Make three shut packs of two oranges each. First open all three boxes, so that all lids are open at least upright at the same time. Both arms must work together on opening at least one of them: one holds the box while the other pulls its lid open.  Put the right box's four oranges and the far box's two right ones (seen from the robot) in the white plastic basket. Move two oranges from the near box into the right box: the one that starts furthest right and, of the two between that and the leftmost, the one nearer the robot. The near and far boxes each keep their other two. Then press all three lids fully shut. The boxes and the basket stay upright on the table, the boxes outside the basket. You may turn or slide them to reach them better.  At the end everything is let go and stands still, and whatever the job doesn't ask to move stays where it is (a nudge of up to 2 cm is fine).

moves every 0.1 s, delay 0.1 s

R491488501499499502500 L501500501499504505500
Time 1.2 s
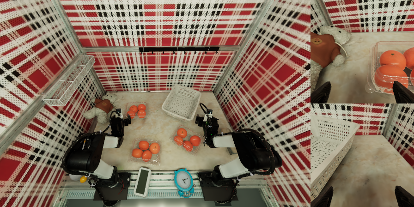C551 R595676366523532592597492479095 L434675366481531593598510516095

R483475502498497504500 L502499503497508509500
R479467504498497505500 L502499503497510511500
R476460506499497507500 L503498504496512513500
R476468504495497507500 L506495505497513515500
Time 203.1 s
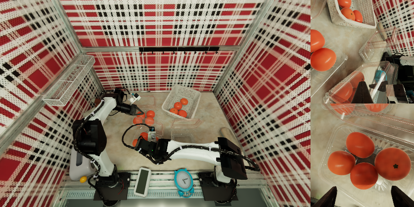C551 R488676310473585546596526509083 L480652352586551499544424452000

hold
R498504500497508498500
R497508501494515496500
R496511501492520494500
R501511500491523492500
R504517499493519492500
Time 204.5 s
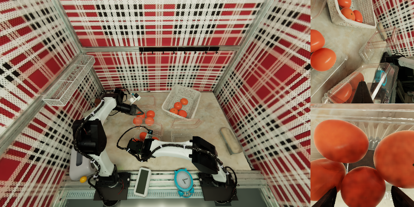C551 R483692311491591541596519478083 L480652352586551499544424452000

R504513499500500498494
R505507499500500498487
R506506499499500497487
R507505498499500497487
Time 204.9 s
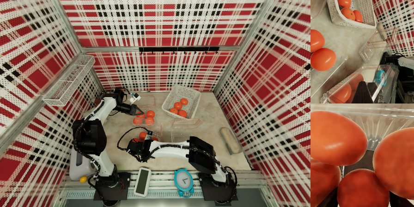C551 R482694311490591541596520478070 L480652352586551499544424452000

R507504498499500497487
R507504498499500497487
R506503499500500497487
R504502499500500498494
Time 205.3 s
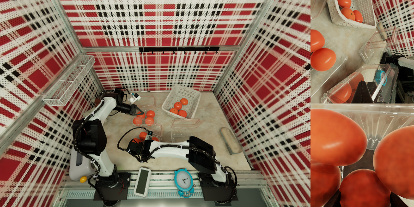C551 R483695311491591541596519478061 L480652352586551499544424452000

R504502499500500498494
R503502499500500498494
R503501500500500498504
R503501500
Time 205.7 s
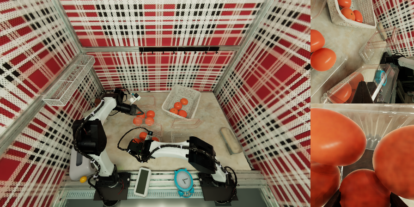C551 R483695311491591541596519478061 L480652352586551499544424452000

R502501500
R502497500
R502493500
R505477499
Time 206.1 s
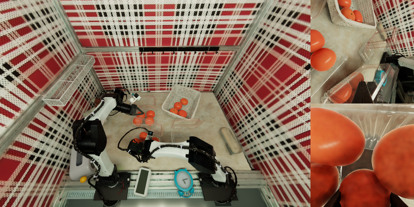C551 R484695311492591540596518478061 L480652352586551499544424452000

R507459499
R509437498
R507415499501500504500
R501423501502500507500
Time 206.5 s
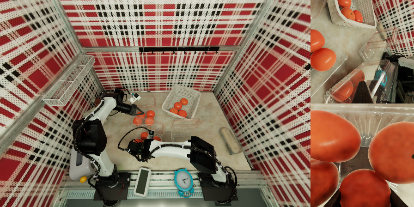C551 R488690310499592539597510478061 L480652352586551499544424452000

R498443501502500508500
R501469501502500505500
R499483501501500503500
R496483502502500505500
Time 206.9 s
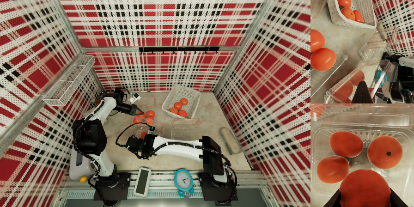C551 R489678309497592539597512478061 L480652352586551499544424452000

R494483503502500506500
R493483503502500506500
R493483503502500506500
R493485503502500506500
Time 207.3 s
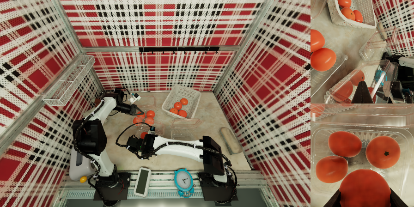C551 R489677309497592539597513478061 L480652352586551499544424452000

R495490502501500504500
R497496501
R498501501
R499503500
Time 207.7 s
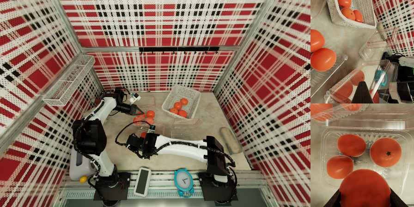C551 R488673309493591540596517478061 L480652352586551499544424452000

R500503500
R500503500
R500503500
R500503500
R500503500
R500503500
R500503500
R500503500
R500503500
R500503500
R500503500
R500503500
R515487492502497498500
R530472484504495497500
R549461481506493496500
R559449480508491496500
R559457489508491496500
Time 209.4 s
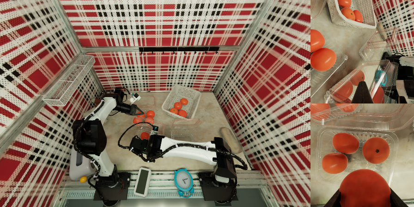C551 R497665305492590543597517483061 L480652352586551499544424452000

R557472496507492494500
R555487500507492491500
R540495501505494492500
R538499506505494493500
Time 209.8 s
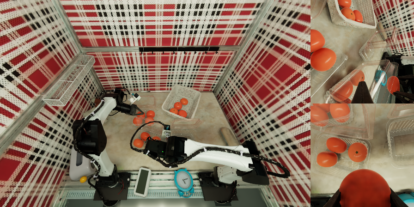C551 R511658303492588547598514490061 L480652352586551499544424452000

R540501511505494494500
R548504515505494493500
R534499512505495496500
R529502515505495497500
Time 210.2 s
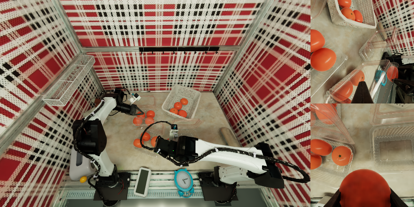C551 R523660306496587549600508494061 L480652352586551499544424452000

R528509519505494496500
R534514521505495494500
R526509517504495496500
R517506516504495498500
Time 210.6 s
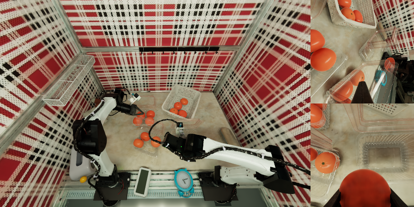C551 R533663311499586551600503497061 L480652352586551499544424452000

R513506515504495499500
R514508515503496499500
R512507512502497499500
R508504510502497500500
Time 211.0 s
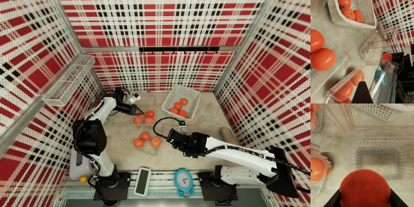C551 R538666316501585552600500499061 L480652352586551499544424452000

R506503507502497501500
R506504505501497501500
R507503505
R506503505
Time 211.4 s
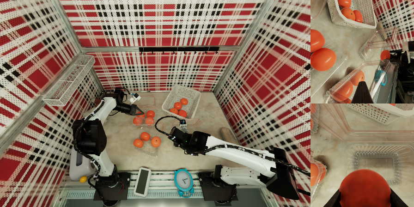C551 R540668319501585553600499499061 L480652352586551499544424452000

R506504504
R503503501
R502502499
R500500498
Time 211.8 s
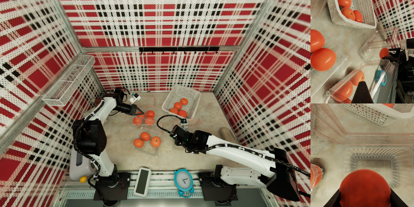C551 R541669320502584553600498500061 L480652352586551499544424452000

R501500498
R501500497
R501500497
R501500498
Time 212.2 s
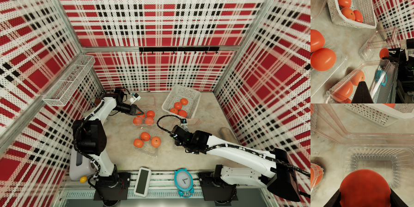C551 R541669320500584554600499501061 L480652352586551499544424452000

hold
hold
hold
hold
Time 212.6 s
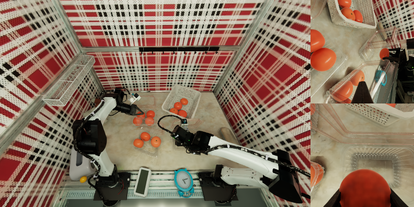C551 R542669320499585553600500502061 L480652352586551499544424452000

hold
R501514500501500499500
R501528500
R501525500
R498523502
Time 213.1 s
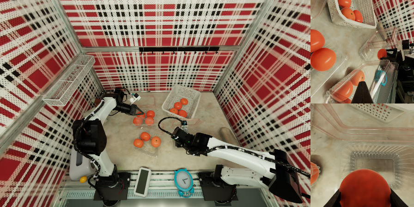C551 R543674319500585553600499502061 L480652352586551499544424452000

R494520505
R496523504
R497522503
R496516504
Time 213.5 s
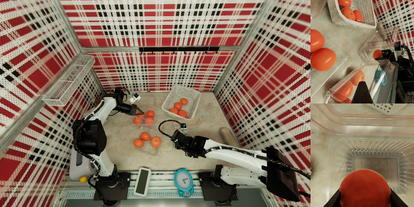C551 R543681319500585553600499502061 L480652352586551499544424452000

R495512504
R496511503
R497511502
R499512502
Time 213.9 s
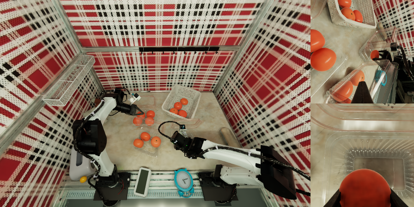C551 R542685320499584554600501502061 L480652352586551499544424452000

R499511502
R499509502
R499507501500500499521
R500506501500500498521
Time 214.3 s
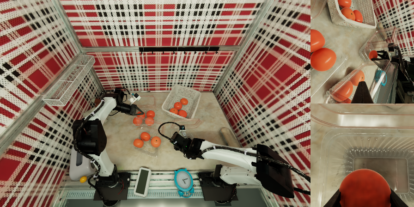C551 R542688320498584554600501502064 L480652352586551499544424452000

R500505500500500498513
R501505500
R501505500
R501505500
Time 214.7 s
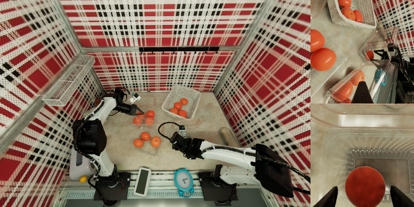C551 R542688320498584554600502502080 L480652352586551499544424452000

R502505499
R502503500
hold
hold
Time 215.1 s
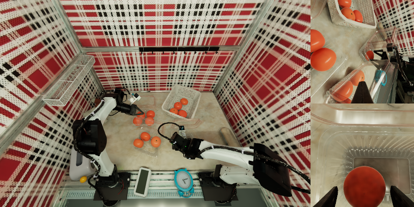C551 R542689320499585553600500502080 L480652352586551499544424452000

hold
hold
hold
R500484500
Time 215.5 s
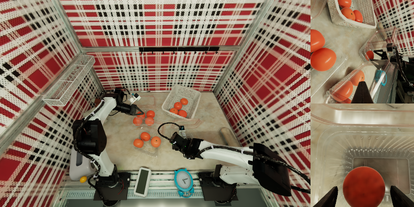C551 R542689320499584554600500502080 L480652352586551499544424452000

R500469500
R499460500
R495454492500497500500
R496458481498493497500
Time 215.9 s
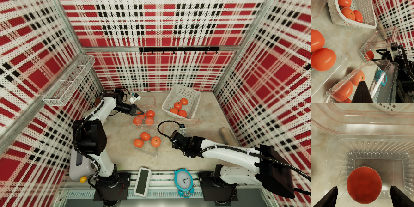C551 R541682320499584554600500502080 L480652352586551499544424452000

R497464473496491494500
R492467472495490493500
R486469472495489492500
R481470473495489491500
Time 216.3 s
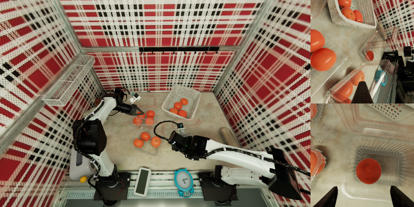C551 R537671314497585552599496513080 L480652352586551499544424452000

R476477477494489489500
R474481480493489488500
R474484484494490489500
R471488486493488488500
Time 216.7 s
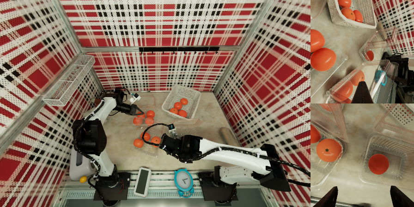C551 R524662308498587548595487527080 L480652352586551499544424452000

R468492488492487487500
R471496490492488488500
R470503493491487487500
R470506496490486485500
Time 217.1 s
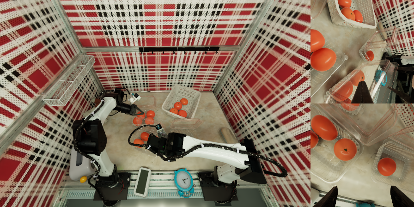C551 R512661307502589545590479538080 L480652352586551499544424452000

R474507497491488487500
R477514500491487487500
R482518503490488486500
R481518505491488487500
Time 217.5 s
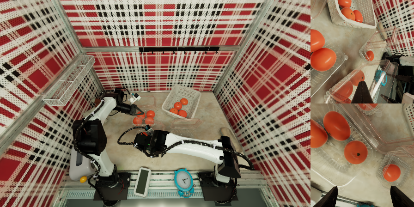C551 R503665309508591541583471548080 L480652352586551499544424452000

R485520506491490489500
R494518505492492490500
R498514505493494492500
R498511504493495494500
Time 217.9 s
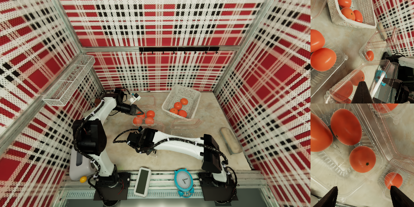C551 R497672312514592537574465558080 L480652352586551499544424452000

R498509502494496495500
R498508500494496496500
R498507499494497496500
R499507499494497496500
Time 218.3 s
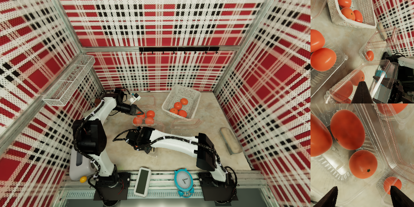C551 R496675314516592536570464561080 L480652352586551499544424452000

R499508500495498496500
R500508500495498496500
R501505498495499497500
R502502497496500498500
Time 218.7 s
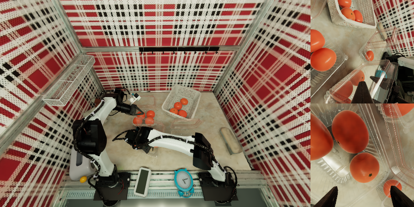C551 R494677315517592536568463563080 L480652352586551499544424452000

R502500496496500499500
R502500496496500499500
R502500496496500499500
R502500497496500499500
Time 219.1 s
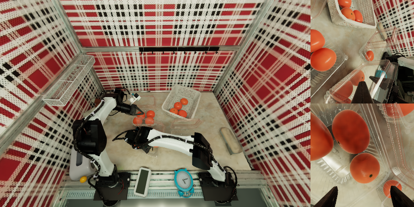C551 R494677315518592534567463564080 L480652352586551499544424452000

R502501497
R502502498
R501502499
hold
